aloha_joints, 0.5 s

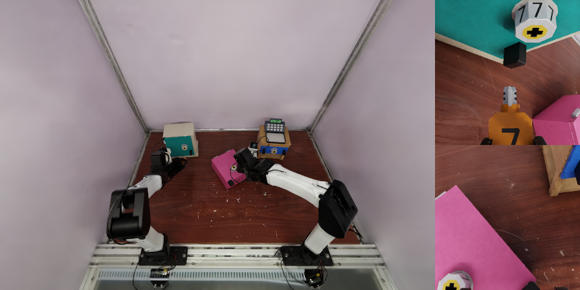R joints 45 97 73 -31 33 45, 373 -81 149, 72 -6 -69, -18 -98 -10, 56. L joints 5 90 44 8 28 -36, 413 258 101, 73 -41 -55, 12 -71 69, 29. Camera -112 59 873, 64 1 -77, 0 -100 -2
[0.080, 1.568, 0.772, 0.135, 0.483, -0.622, 0.30, 0.783, 1.686, 1.281, -0.539, 0.573, 0.779, 0.58]

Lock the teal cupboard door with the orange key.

[0.083, 1.594, 0.827, 0.164, 0.520, -0.606, 0.00, 0.783, 1.686, 1.281, -0.539, 0.573, 0.779, 0.59]
